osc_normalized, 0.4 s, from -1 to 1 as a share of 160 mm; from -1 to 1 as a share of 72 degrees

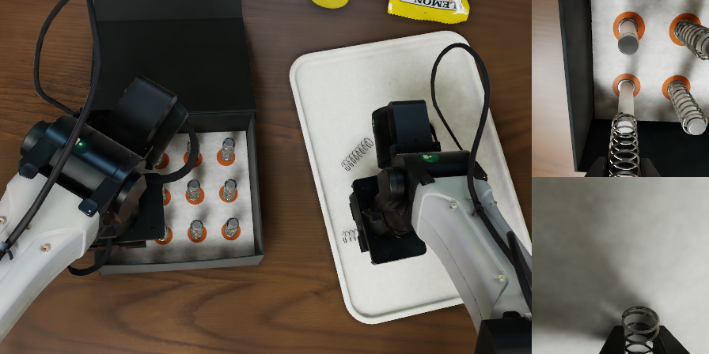R 304 -225 17, -2 -1 -100, -98 -21 2, 14. L 288 81 121, 1 0 -100, 9 -100 0, 14. Camera 158 1 872, 24 -10 -96, 0 -99 11

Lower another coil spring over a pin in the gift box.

[0.019, 0.005, 0.125, 0.007, -0.021, 0.000, 1.00, -0.004, 0.001, -0.148, 0.000, 0.000, 0.000, 1.00]
